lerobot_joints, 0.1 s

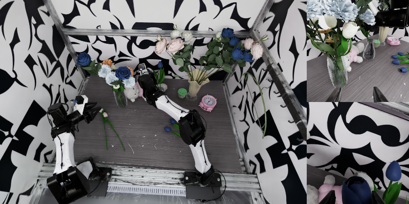R joints 41 123 106 4 33 -10, 536 32 280, 98 10 -19, 16 -94 30, 44. L joints 29 55 42 -13 68 25, 287 281 277, 72 -67 -18, -67 -74 3, 38. Camera -164 -40 997, 56 3 -83, 5 -100 0
{"right_j1.pos": 41.0, "right_j2.pos": 123.5, "right_j3.pos": 106.0, "right_j4.pos": 4.1, "right_j5.pos": 33.5, "right_j6.pos": -9.9, "right_grip.pos": 47, "left_j1.pos": 28.9, "left_j2.pos": 54.8, "left_j3.pos": 41.5, "left_j4.pos": -13.3, "left_j5.pos": 67.8, "left_j6.pos": 24.8, "left_grip.pos": 40}

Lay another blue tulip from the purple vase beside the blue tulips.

{"right_j1.pos": 40.6, "right_j2.pos": 124.2, "right_j3.pos": 106.7, "right_j4.pos": 4.1, "right_j5.pos": 33.1, "right_j6.pos": -10.5, "right_grip.pos": 40, "left_j1.pos": 28.9, "left_j2.pos": 54.8, "left_j3.pos": 41.5, "left_j4.pos": -13.3, "left_j5.pos": 67.8, "left_j6.pos": 24.8, "left_grip.pos": 41}
